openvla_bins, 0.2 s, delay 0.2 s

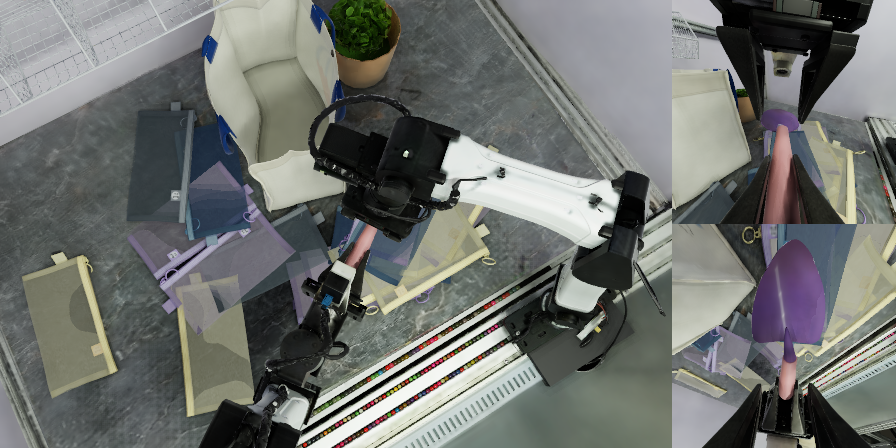R 54 -6 846, -12 30 95, 89 45 -3, 48. L 33 48 874, 45 -86 24, 89 44 -13, 23. Camera 1010, 0 -26 -97

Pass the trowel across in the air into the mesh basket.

144 117 135 137 123 100 110 99 149 126 123 130 133 43
